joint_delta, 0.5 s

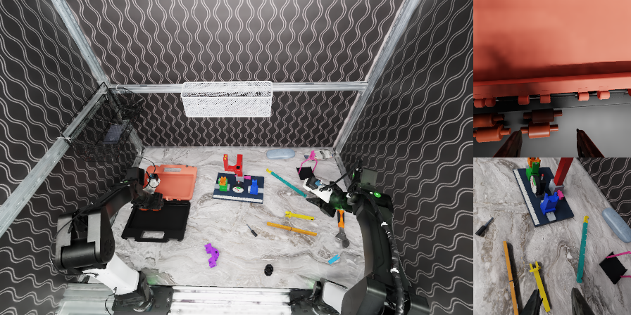R joints -19 72 64 -56 -43 -76, 298 -287 224, 52 54 -66, 84 -47 27, 29. L joints 10 97 59 -35 6 13, 350 351 58, 30 -5 -95, -6 -100 3, 52. Camera -82 -44 870, 66 4 -75, 3 -100 -3

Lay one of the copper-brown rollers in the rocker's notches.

R500500500500500500499 L513485500495469474499
